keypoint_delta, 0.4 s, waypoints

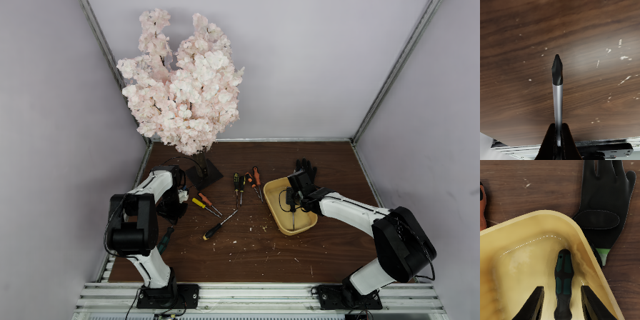R 234 799 477, 2 80 60, 100 2 -6, 37. L -261 820 365, -8 97 -25, 96 1 -27, 5. Camera 881, 0 77 64, 100 0 0

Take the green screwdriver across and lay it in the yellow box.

R478416502430505460481531472 L604467472426498544446489557
